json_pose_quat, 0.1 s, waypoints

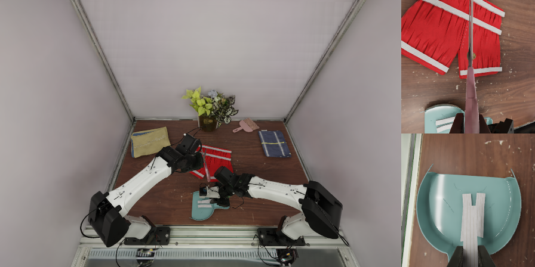R 146 9 72, -8 52 -85, 100 6 -6, 12. L 271 72 204, 34 -38 -86, 1 -91 41, 9. Camera -98 64 895, 63 0 -78, 0 -100 0
{"right": {"position": [0.146, 0.009, 0.072], "rotation": [0.217, -0.666, -0.694, -0.166], "gripper": 0.012}, "left": {"position": [0.271, 0.072, 0.204], "rotation": [0.207, 0.963, 0.041, 0.167], "gripper": 0.009}}

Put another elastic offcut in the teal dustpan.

{"right": {"position": [0.122, 0.032, 0.061], "rotation": [0.196, -0.676, -0.684, -0.189], "gripper": 0.007}, "left": {"position": [0.272, 0.072, 0.206], "rotation": [0.209, 0.962, 0.039, 0.170], "gripper": 0.000}}
